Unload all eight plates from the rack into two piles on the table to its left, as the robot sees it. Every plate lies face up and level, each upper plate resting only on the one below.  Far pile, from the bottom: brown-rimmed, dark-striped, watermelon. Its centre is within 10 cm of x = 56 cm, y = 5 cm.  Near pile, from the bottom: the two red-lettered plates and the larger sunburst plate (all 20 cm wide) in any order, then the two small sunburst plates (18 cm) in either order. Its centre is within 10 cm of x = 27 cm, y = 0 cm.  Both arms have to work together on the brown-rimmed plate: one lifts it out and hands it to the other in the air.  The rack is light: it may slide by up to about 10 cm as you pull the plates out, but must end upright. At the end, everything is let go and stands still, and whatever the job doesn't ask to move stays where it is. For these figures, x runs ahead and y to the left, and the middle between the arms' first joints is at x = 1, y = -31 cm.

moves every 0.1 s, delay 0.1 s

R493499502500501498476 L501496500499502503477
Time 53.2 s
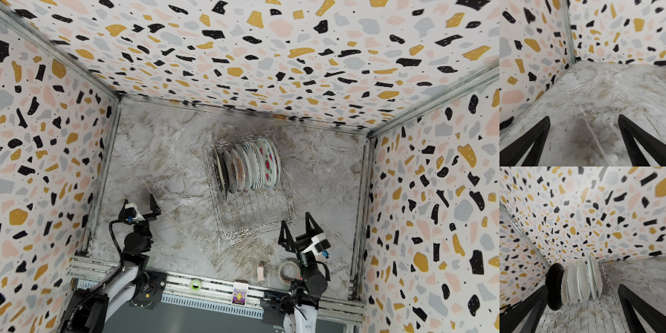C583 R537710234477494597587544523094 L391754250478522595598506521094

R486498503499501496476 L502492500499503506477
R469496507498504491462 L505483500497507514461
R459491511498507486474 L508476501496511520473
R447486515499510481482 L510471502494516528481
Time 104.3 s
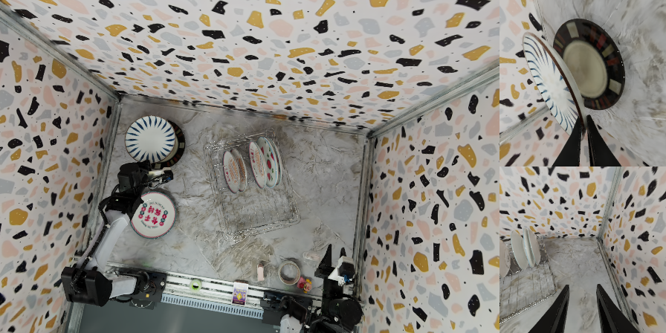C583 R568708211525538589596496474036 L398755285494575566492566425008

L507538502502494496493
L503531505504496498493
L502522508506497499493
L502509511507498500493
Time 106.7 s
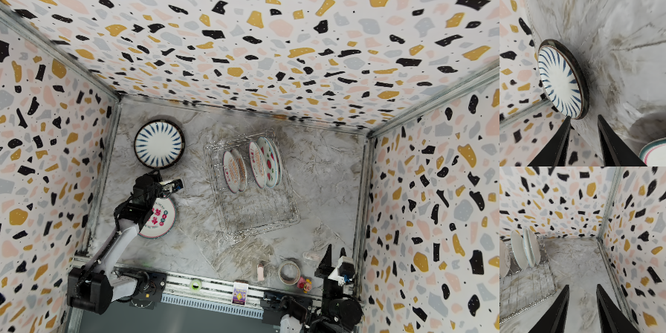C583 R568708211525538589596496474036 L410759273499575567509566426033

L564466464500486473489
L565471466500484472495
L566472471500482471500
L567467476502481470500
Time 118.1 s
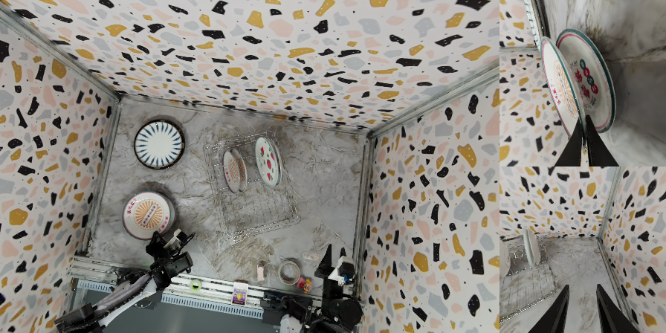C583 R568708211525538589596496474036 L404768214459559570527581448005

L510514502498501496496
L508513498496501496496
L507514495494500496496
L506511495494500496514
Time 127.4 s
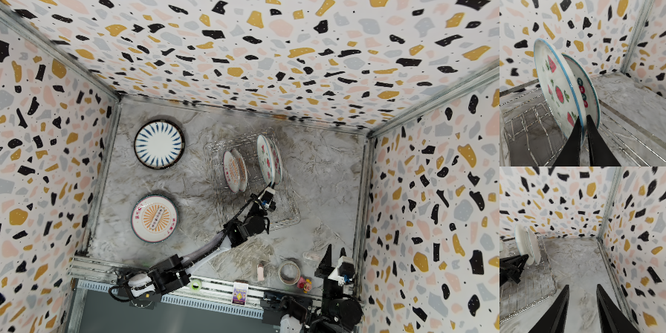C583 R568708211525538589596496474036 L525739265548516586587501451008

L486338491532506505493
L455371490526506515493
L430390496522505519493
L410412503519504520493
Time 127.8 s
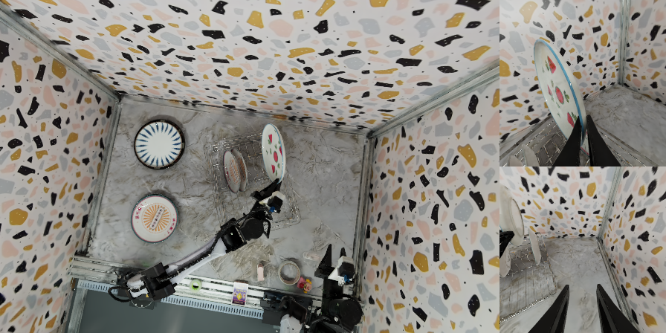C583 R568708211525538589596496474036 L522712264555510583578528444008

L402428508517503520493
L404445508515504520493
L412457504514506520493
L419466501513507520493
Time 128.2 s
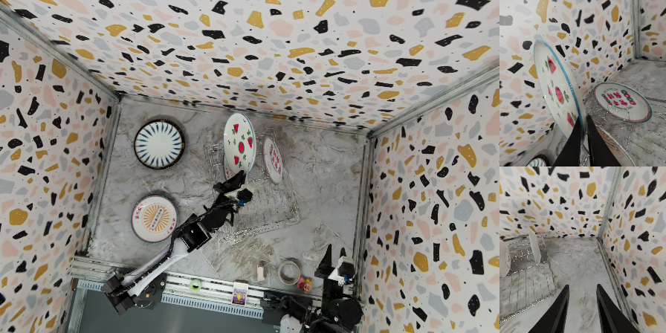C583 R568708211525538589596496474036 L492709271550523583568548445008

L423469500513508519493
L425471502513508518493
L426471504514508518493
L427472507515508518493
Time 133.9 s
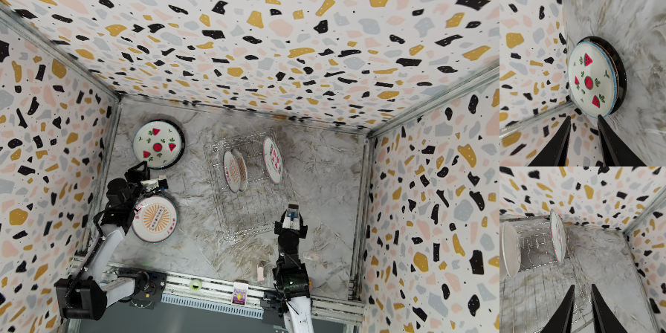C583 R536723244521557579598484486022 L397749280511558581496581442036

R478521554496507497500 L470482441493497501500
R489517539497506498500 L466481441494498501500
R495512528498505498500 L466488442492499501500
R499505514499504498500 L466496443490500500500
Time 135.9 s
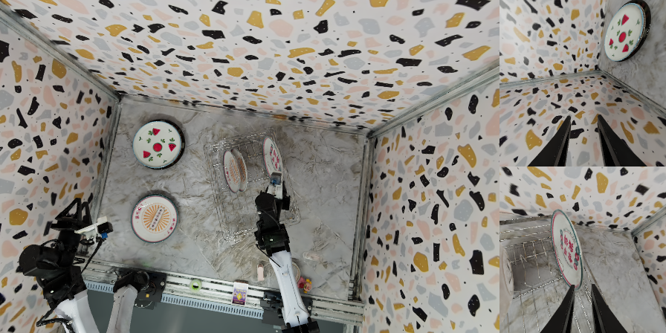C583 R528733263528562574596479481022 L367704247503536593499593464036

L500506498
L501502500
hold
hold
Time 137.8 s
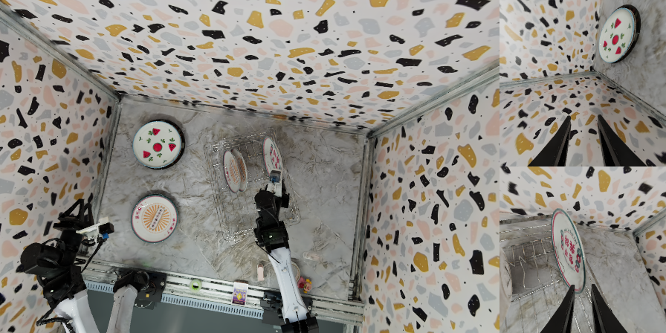C583 R528735266528562573596479481022 L368706246504538592500592462036

R508514517501502503500
R505505510
R501499506
R501497504
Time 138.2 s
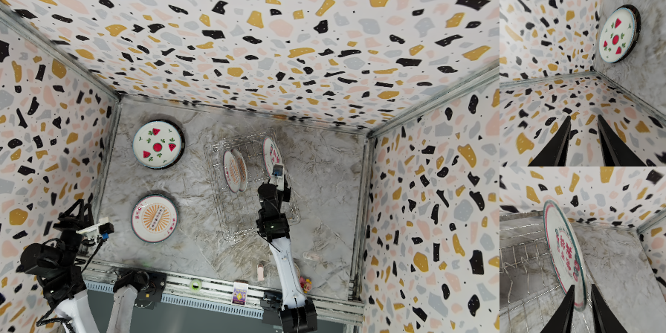C583 R530740270529564572596480479022 L368706246504538592500592462036

R501498503
R502499502501500502478
R502499502501500501478
R501500502500500501493
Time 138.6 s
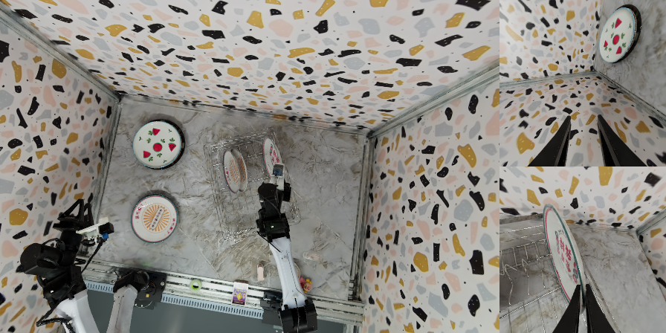C583 R530740270529563572596480479006 L368706246504538592500593462036

R499500501500500501495
R499500501500500501495
R499500501500500501495
R496498501501500498495
R492497500502500495495
R485492499505500489495
R481488498508501483495
R478478498511502481495
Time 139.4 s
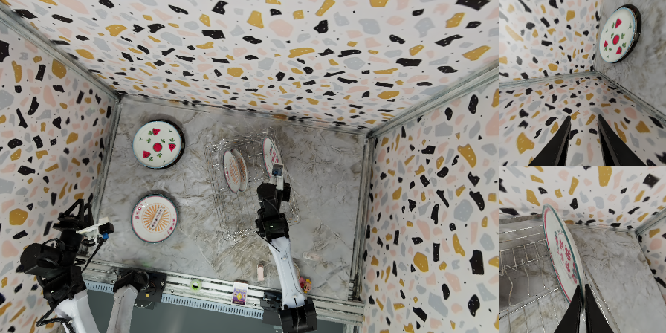C583 R529739270531561572595477478005 L368706246504538592500593462036

R479470499513502482495
R487456501513502487495
R493442503515503492495
R502423506516503497495
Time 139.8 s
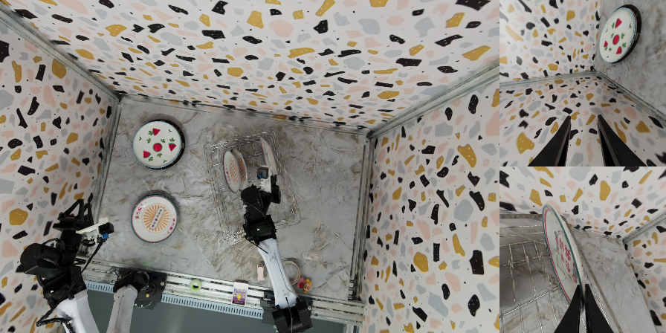C583 R524737269541553574590461479005 L368706246504538592500593462036

R509405508517503500495
R518391505516503503495
R524385502515503507495
R521387488513502513495
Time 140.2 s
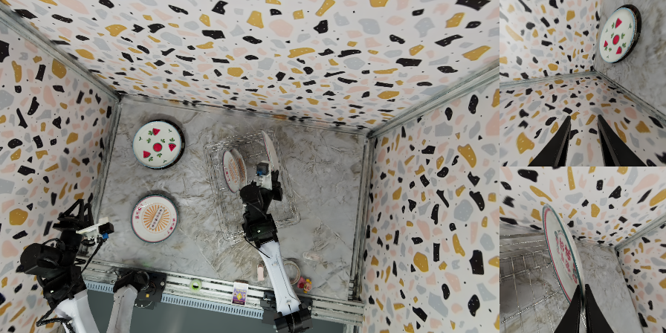C583 R525720273541549577589461477006 L368706246504538592500593462036

R517396474510502517495
R494423455506501524495
R472442441503499529495
R450466435501499532495
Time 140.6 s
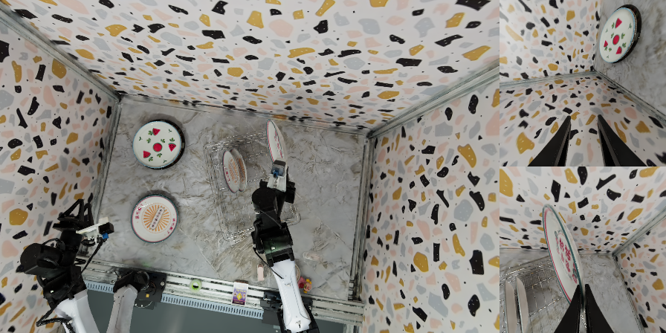C583 R527693268533551580594482473006 L368706246504538592500593462036

R431478434501498534495
R423488438502499535495
R425494444502501535495
R432500451502504534495
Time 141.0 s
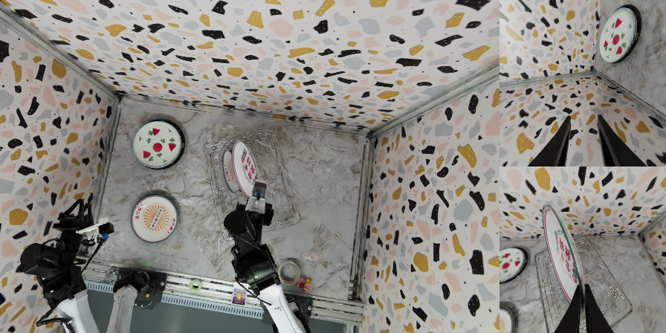C583 R499695251510564576598508480006 L368706246504538592500593462036

R435506455501505533495
R434510460501505532495
R432510464501504532495
R430508470503504534495
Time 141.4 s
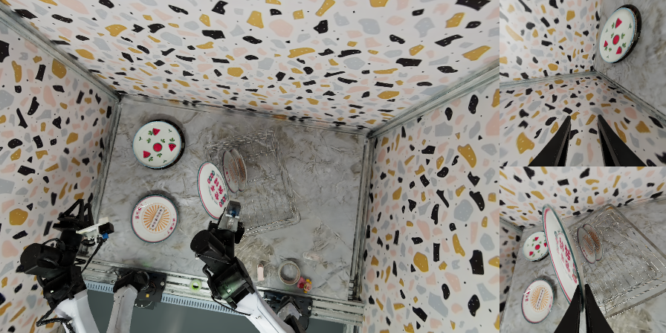C583 R475708236495573568594526478006 L368706246504538592500593462036

R428506474503504535495
R427509478503505536495
R425511480502504536495
R424519483500503535495
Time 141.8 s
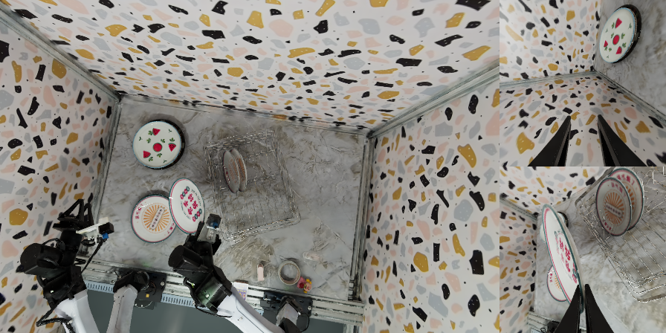C583 R456719226480574564586544476006 L368706246504538592500593462036

R423527485498502535495
R424535486496502534495
R426537486494502535495
R431533489494501535495
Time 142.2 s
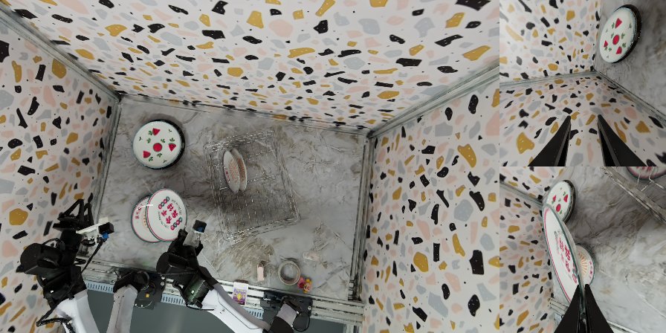C583 R435736218463574556574560470006 L368706246504538592500593462036

R437527492495501536495
R450511497498501532495
R459497501501501528495
R470478504504501523495
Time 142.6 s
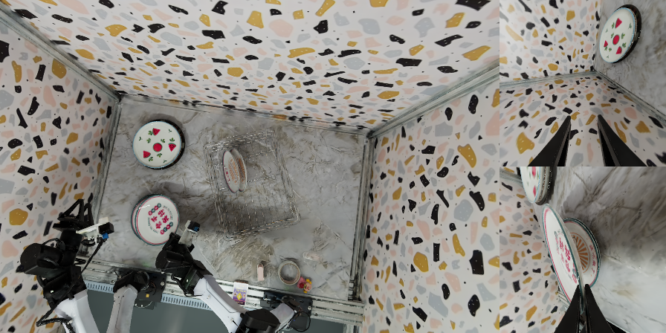C583 R422757213449572547560569459006 L368706246504538592500593462036

R477468506507501519495
R483465506508501515495
R487469505508501512495
R490473503507500509495
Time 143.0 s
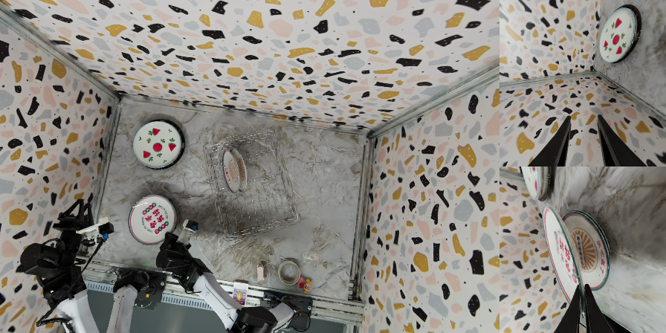C583 R417757214443567547553574458006 L368706246504538592500593462036

R491474503507500508495
R492475503506500508495
R494477503506500507495
R496479503505501506495
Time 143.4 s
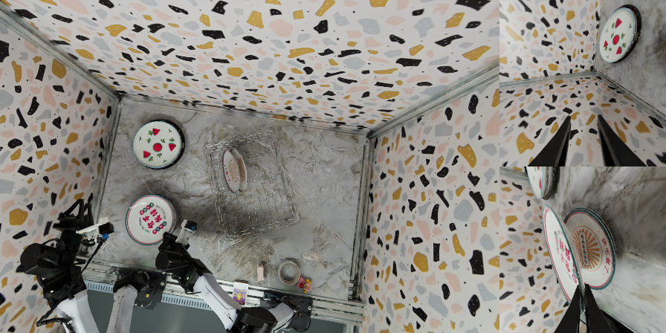C583 R416755213440564548550577460006 L368706246504538592500593462036

R498481503504501504495
R499482503503501503495
R499485502503500502495
R499490501
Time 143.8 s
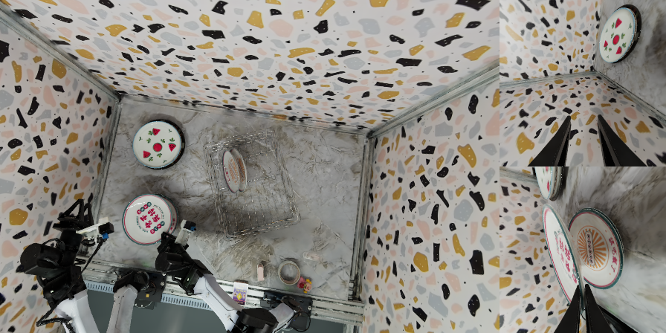C583 R415752214438561550547579461006 L368706246504538592500593462036

R499497501
hold
R500503500
R500502500
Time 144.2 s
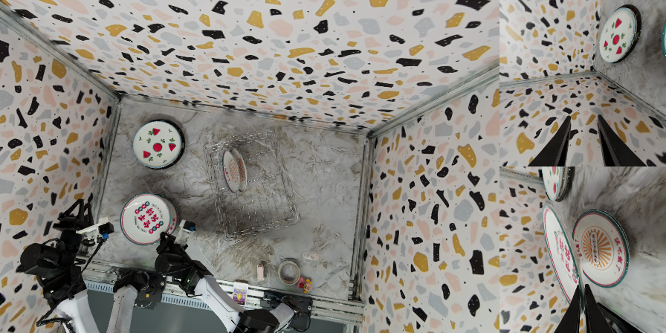C583 R415750214438559551546581463006 L368706246504538592500593462036

R500503500
R500502500
R500502500
R500502500
R500502500
R500502500
R500502500
R500502499
R499507499
R499511499
R498522499
R498533499
R498544499
R499556498
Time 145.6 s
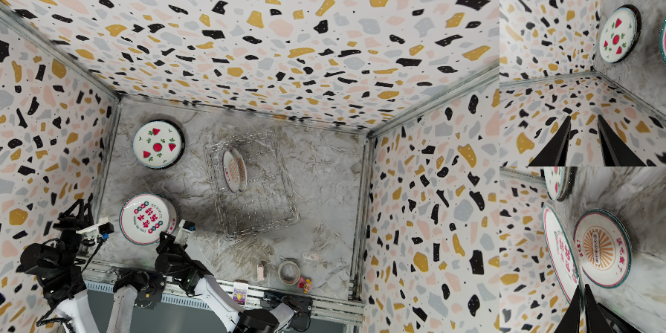C583 R414751215436557552545582464006 L368706246504538592500593462036

R500557497
R501549496
R500534497
R499523498
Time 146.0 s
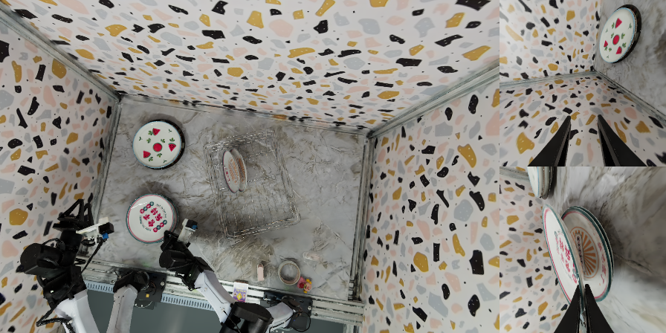C583 R415763214438561550548580463006 L368706246504538592500593462036

R503527496498500499495
R509538493496500494495
R511540492495500493514
R511539493495500493507
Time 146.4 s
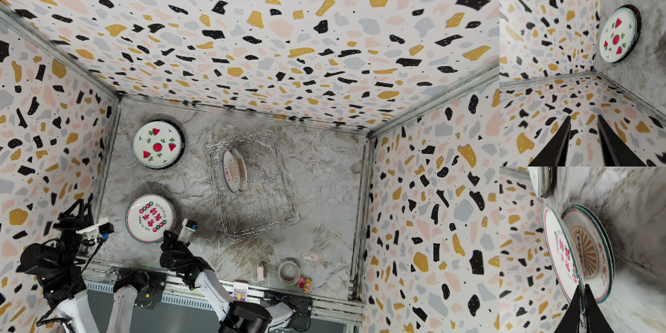C583 R414764214437559551547581463007 L368706246504538592500593462036

R510535493496500494500
R511536492495500493500
R512538492495500492500
R513539492495500492500
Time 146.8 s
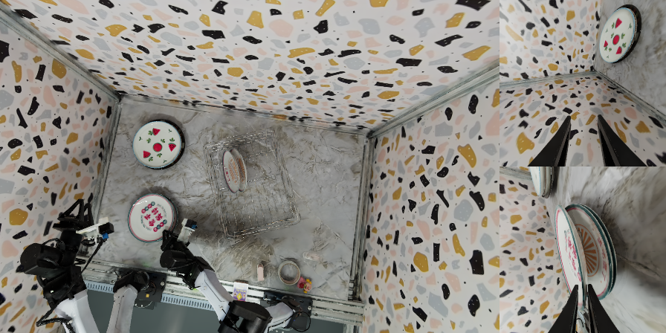C583 R414763215436558551545582464013 L368706246504538592500593462036

R512537492495500492500
R513526490495500493500
R512509489497500496500
R521502483497500495523
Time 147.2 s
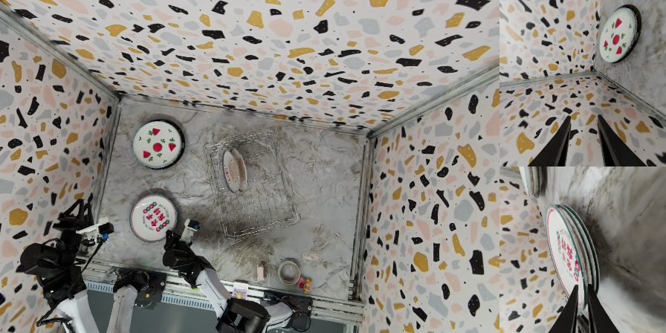C583 R415768214438560550547580463012 L368706246504538592500593462036

R529495477496500494523
R532494476496500490513
R530495482497500488500
R537478495501501483495
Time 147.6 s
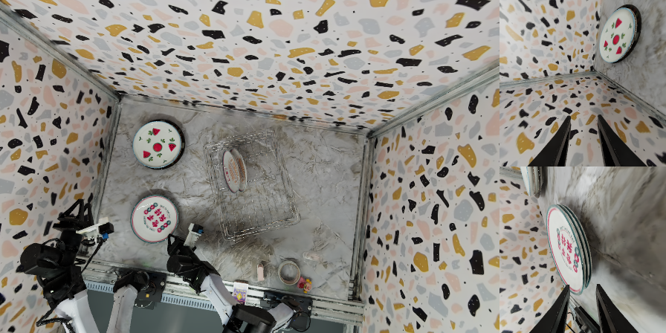C583 R420766209438561549548579463034 L368706246504538592500593462036

R550464502504502477495
R566455515508502470488
R576450527511502465491
R585457541512503461495
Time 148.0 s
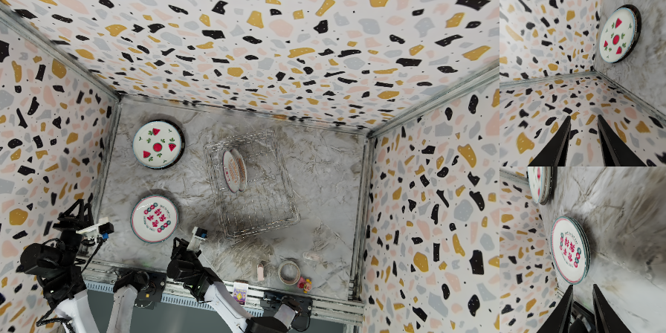C583 R430755209448567553560573467024 L368706246504538592500593462036

R590466544511503458500
R591477543510502457500
R591480542509501456500
R589481545510501457500
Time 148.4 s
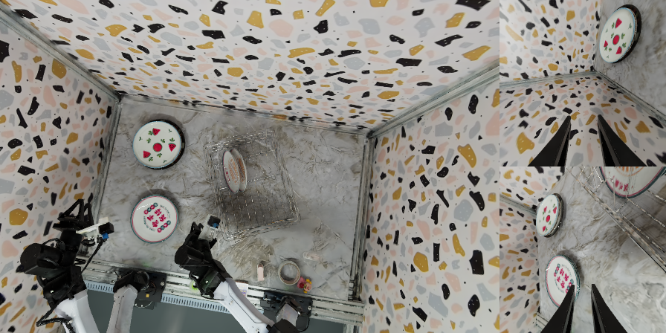C583 R452744226473572565579554472021 L368706246504538592500593462036

R586479548511501458500
R578485551512500459500
R570493552511501460500
R552501542509500466500
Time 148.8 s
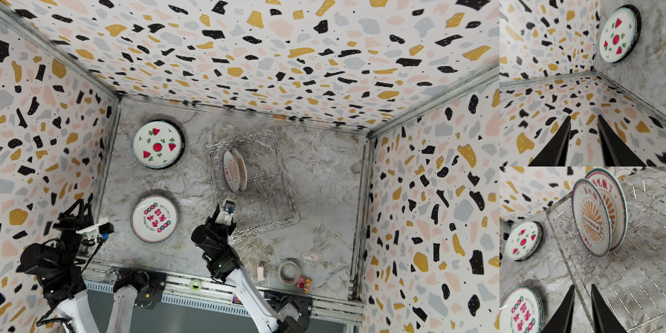C583 R475741243500568574593527475021 L368706246504538592500593462036

R536508533506500472500
R521505518503499481500
R514502508501500488500
R512500503500501493500
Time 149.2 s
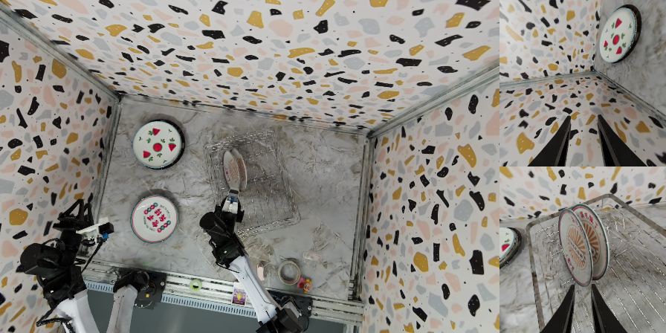C583 R484743253514560579597507478021 L368706246504538592500593462036

R512502501499502495500
R512503500498502495500
R512504499497502495500
R511505498497502496500
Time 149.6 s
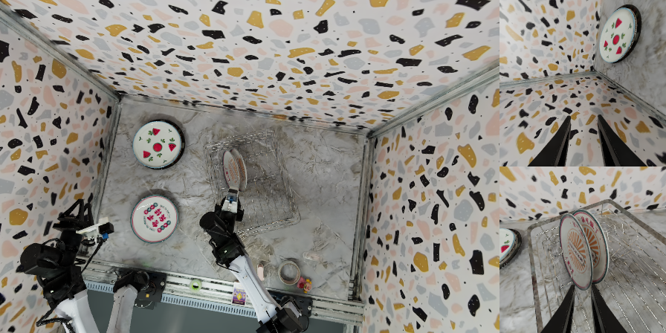C583 R485742254515558580597504478021 L368706246504538592500593462036

R507505497497502497500
R504504497498501498500
R502503498
hold
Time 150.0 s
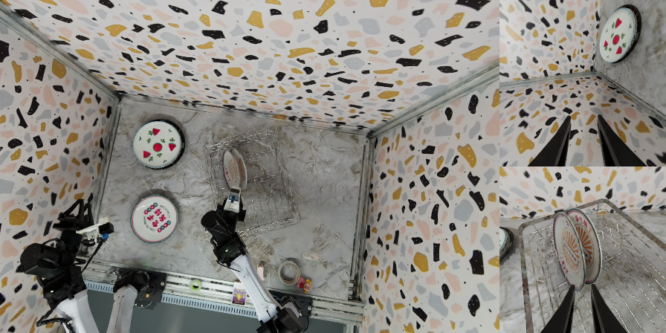C583 R487743254518559579597501477021 L368706246504538592500593462036

hold
hold
R501502504499500501500
R503503508499500503500
R504506515499500503500
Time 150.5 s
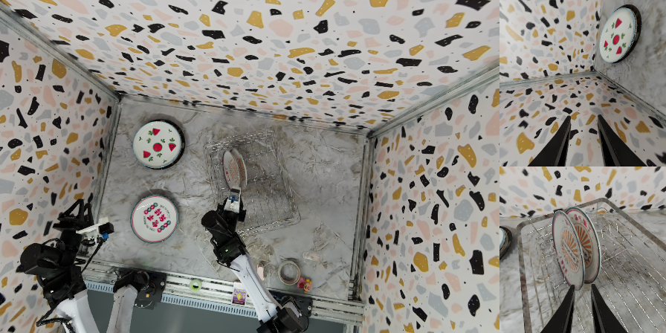C583 R488743254519560578597500476021 L368706246504538592500593462036

R503508521500500505500
R499506521501498505500
R495503519502497505500
R495499513502498504500
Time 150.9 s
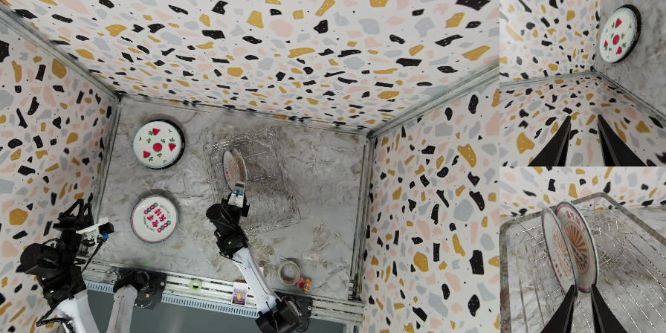C583 R491748258520561576597501474021 L368706246504538592500593462036

R495495509502498503500
R495493507502498503500
R495493506502498503500
R495492506502498503479
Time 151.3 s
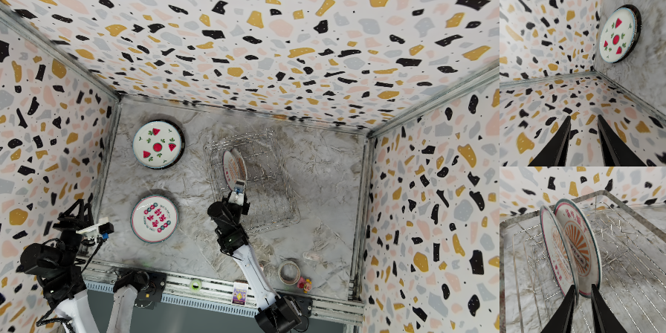C583 R491749259519562576597501475021 L368706246504538592500593462036

R495493506502498503479
R498493505502500501493
R501496503
R500496503
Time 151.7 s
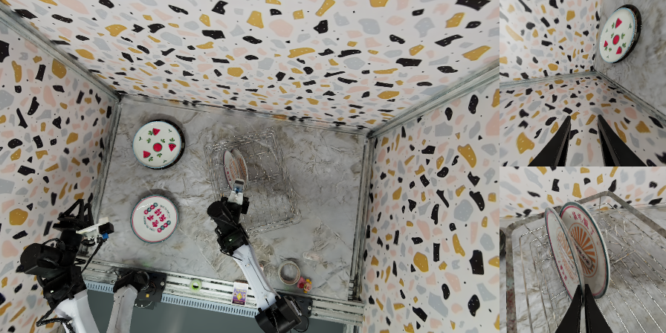C583 R489748260516562577597504476004 L368706246504538592500593462036

R500497503
R498495502502501498496
R496494501503501496496
R491490500505501491496
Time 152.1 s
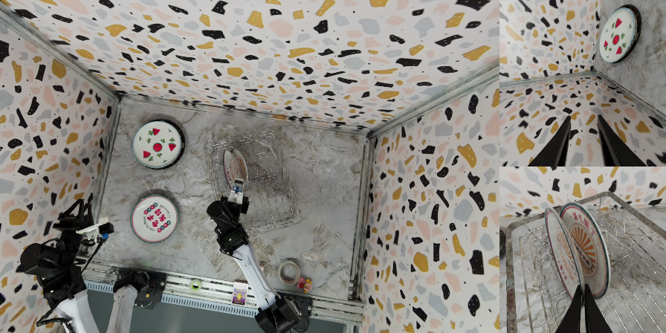C583 R489748260517562577597503477004 L368706246504538592500593462036

R487486499507501487496
R486478499509503484496
R486470498511503484496
R490457499511503487496
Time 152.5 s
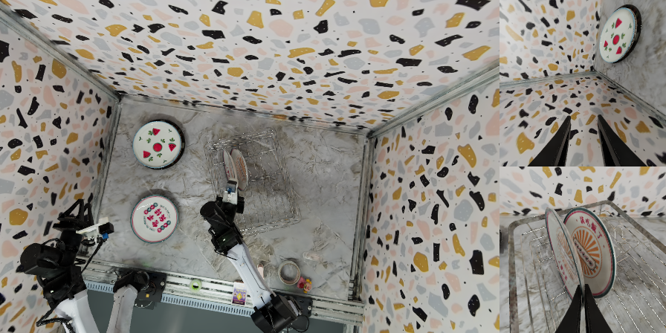C583 R486746261523557579597492477004 L368706246504538592500593462036

R495446500512504490496
R503429502511504494496
R508420502511504497496
R516412500508503501496
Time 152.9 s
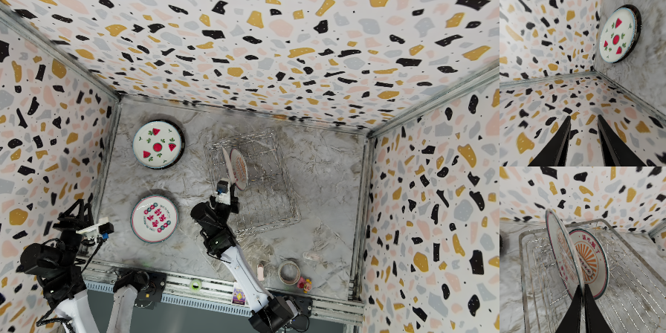C583 R485735262530550581595481476004 L368706246504538592500593462036

R521404498507502506496
R516408488504501514496
R509418477501500520496
R482449458496498527496
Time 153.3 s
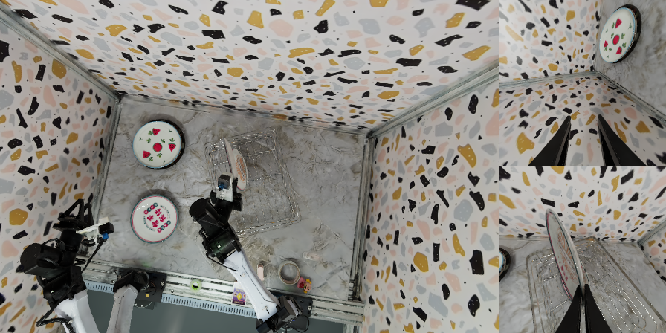C583 R489714265530549582595485474004 L368706246504538592500593462036

R459476446493496533496
R440504440490496536496
R425518438489495538496
R422523443490497539496
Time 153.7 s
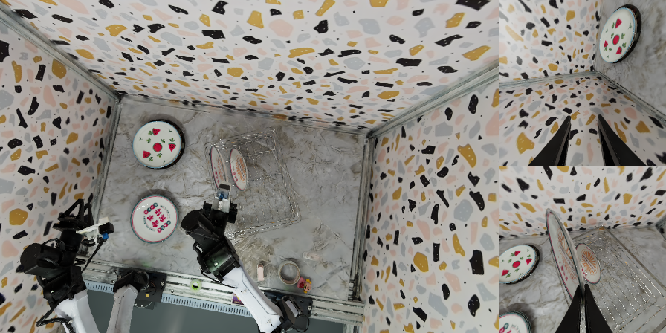C583 R478710253514562577597507477004 L368706246504538592500593462036

R425526447490499540496
R428525453491501541496
R425521457493501543496
R422517460494501545496
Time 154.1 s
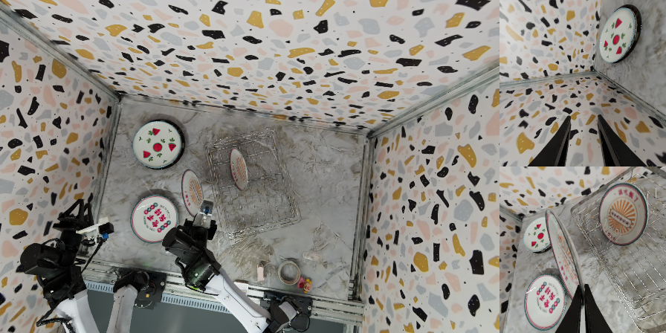C583 R456727237494575566593529476004 L368706246504538592500593462036

R418514461495501546496
R417514463495500548496
R416517466494500548496
R423521471493500547496
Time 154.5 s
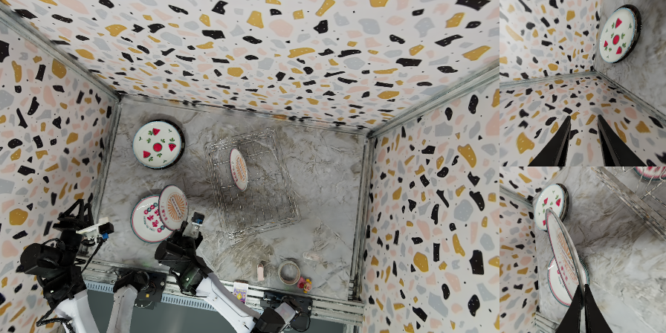C583 R436742224470576558579553471004 L368706246504538592500593462036

R427524475493499545496
R441517481495499539496
R453507486497498533496
R465487491500498526496
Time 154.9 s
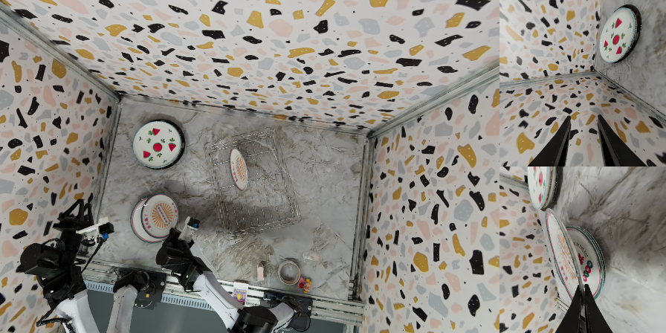C583 R421759217450570551560570463004 L368706246504538592500593462036

R472472495502498522496
R477468496503498517496
R481472495503498514496
R484476493503498511496
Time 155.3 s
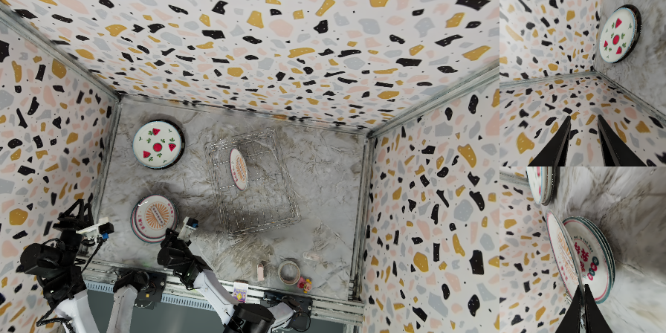C583 R417759217443564551552576461004 L368706246504538592500593462036

R485477493503498510496
R488479494503498509496
R491482495502498507496
R495485497502499505496
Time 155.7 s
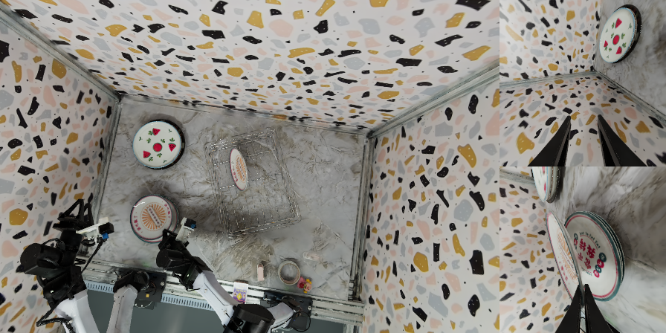C583 R414757216439561551548579462004 L368706246504538592500593462036

R498487500502500503496
R500488501
R500489501
R501492501
